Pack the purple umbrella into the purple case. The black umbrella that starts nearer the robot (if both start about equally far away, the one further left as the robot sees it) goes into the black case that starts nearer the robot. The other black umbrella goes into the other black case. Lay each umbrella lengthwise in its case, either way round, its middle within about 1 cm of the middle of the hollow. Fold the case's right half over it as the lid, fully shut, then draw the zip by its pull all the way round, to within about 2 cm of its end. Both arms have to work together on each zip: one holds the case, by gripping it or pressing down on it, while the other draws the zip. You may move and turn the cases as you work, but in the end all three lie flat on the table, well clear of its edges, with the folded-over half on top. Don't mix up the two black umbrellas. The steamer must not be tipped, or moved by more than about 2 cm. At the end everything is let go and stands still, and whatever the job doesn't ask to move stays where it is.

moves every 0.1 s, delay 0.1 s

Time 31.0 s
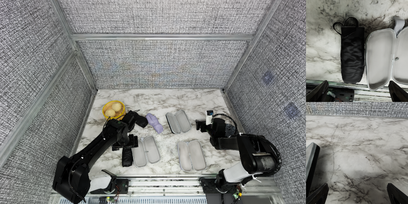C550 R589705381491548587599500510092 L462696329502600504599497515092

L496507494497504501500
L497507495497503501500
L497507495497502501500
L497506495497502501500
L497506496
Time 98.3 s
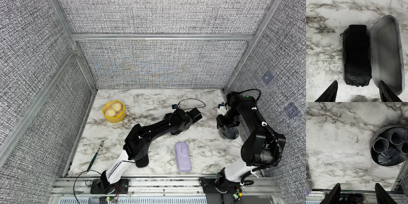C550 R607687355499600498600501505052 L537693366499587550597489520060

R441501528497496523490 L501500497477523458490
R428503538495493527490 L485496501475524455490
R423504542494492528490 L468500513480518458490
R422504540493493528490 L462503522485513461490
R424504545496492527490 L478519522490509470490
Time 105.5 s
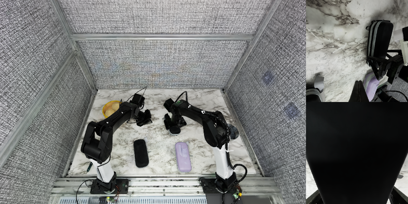C550 R539717369502600499597499524091 L499693370556582514579443520000

R498510500
R497508500
R498507500
R498507499499500500495
R499507499499500500495
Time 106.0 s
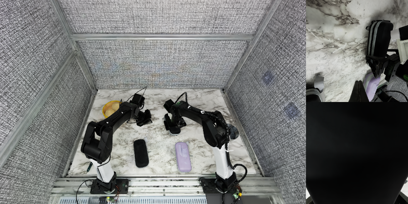C550 R539718370501600500597499524090 L499693370556582514579443520000

R499506498499500500490
R499503499500500500490
R499501499500500500490
R499501499500500500490
R499501499500500500495
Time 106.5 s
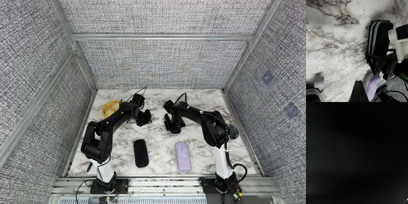C550 R539719370502600499597499524082 L499693370556582514579443520000

R499501499500500500495
R499501499500500500495
R499501499500499501505
hold
hold
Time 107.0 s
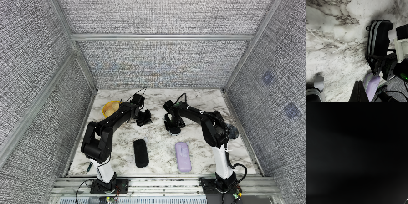C550 R539720370502600500597498523083 L499693370556582514579443520000

R492486519510501504500
R484472540521502507500
R485461537533502511500
R487451531544502513500
R491440521551502515500
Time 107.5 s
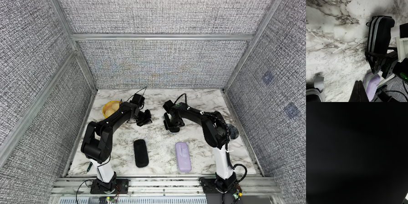C550 R538718370498598519597497524083 L499693370555582514579443520000

R490430522554503517500
R486423529558504520500
R486418533561505522500
R490429523555504520500
R495440513548503518500
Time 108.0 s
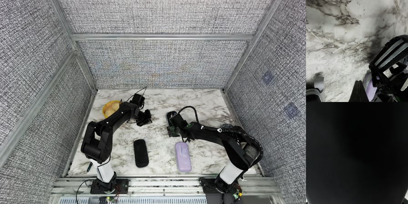C550 R540711365487577562597496525083 L499693370555582514579443520000

R496451510537502514500
R496457511529502511500
R491453519524503511500
R489450523521503511500
R495470510508502506500
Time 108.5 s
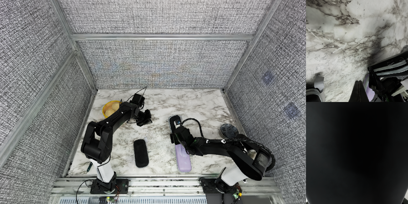C550 R542712361485568572596494526083 L499693370555582514579443520000

R503492494496500500500
R504495493484500497500
R500492496475501496500
R499491499468501494500
R500492502465503494500
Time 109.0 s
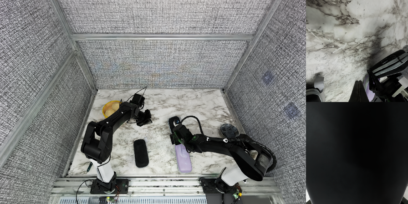C550 R542713359490585552596494528083 L499693370555582514579443520000

R502495499463503492500
R504496495461503491500
R500494502464502493500
R496492511467503494500
R491493522478503498500
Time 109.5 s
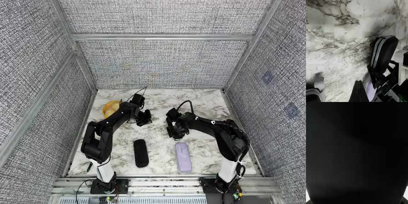C550 R539716364501600509597496525083 L499693370555582514579443520000

R488494529486502500500
R494496517493500502500
R499497509497499501500
R503498500498499501500
R505502497497499500500
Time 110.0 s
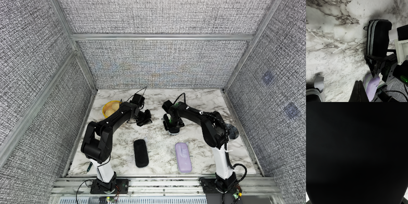C550 R537719370502600502597498524083 L499693370555582514579443520000

R505502497497499500500
R505501498
R504500498
R504500498
R504499498497500500514
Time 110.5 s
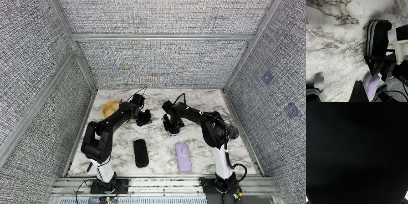C550 R537719370502600502597498524083 L499693370555582514579443520000

R504499498497500500510
R504499498498500500507
R503497501
R501496502
R500496501
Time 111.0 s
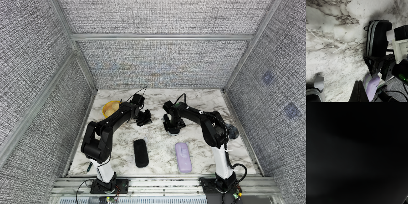C550 R538720369502600499597498524091 L499693370555582514579443520000

R501488498499500499500
R504480494498500498500
R504473494497500498500
R505469494
R505464497498499498500
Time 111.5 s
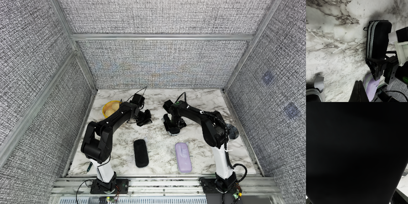C550 R539715367505600494597497525091 L499693370555582514579443520000

R505462499498499498500
R500457514501500500500
R496458526503500501500
R494469527504501502500
R496483522502501501500
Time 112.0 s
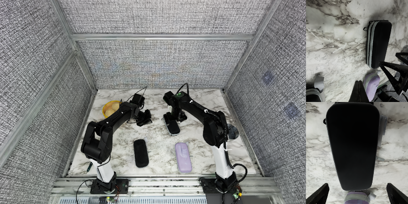C550 R536699377500600500597499524091 L499693370555582514579443520000

R501496507
hold
R501502498
hold
hold
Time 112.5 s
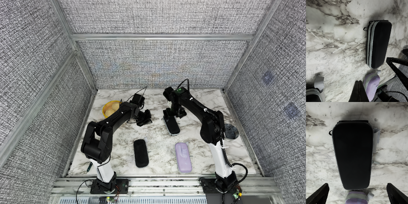C550 R537699377502600498597499524091 L499693370555582514579443520000

R499500502
R499500502
hold
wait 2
R496502502501499500495
R493505503501498500495
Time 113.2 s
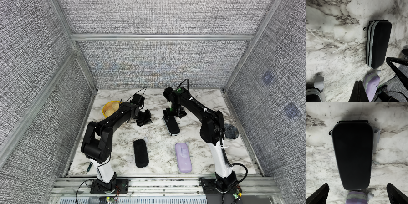C550 R537699378502600498597499524090 L499693370555582514579443520000

R490507505501498500490
R490509505501498500490
R488508505501497500490
R486507504501497500490
R485507506502497501490
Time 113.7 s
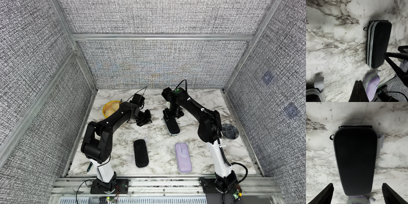C550 R533702380501600499597499526071 L499693370555582514579443520000

R486508505502497501490
R488509505502498501490
R489510506503498501490
R491512505503498501490
R493513504502498501490
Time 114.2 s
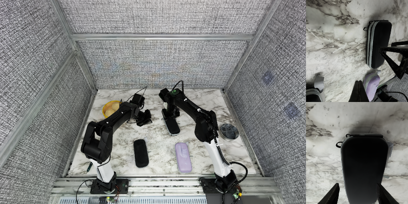C550 R530705382501600500596499527054 L499693370555582514579443520000

R496517501501499500490
R497519499500499500490
R499520496499499499490
R500518495499499499490
R500513496499499499490
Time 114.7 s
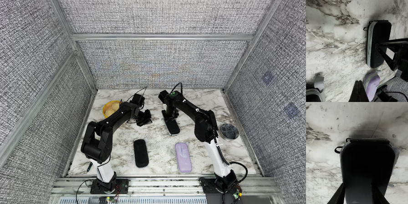C550 R531710382501600500596499527036 L499693370555582514579443520000

R499512495498499499490
R498512494498499500490
R497512494497499500490
R496512493497499501490
R495512493497499501490
